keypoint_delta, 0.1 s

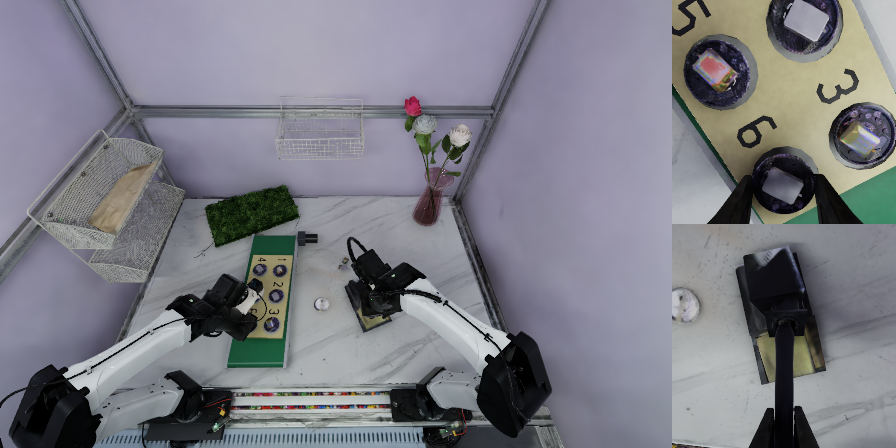R 111 773 345, -3 97 25, 99 0 14, 12. L -248 826 320, 17 94 29, 86 0 -52, 43. Camera 897, 0 77 63, 100 0 0

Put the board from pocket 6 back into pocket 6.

R498498499515500500490500496 L500500500495500504505500497
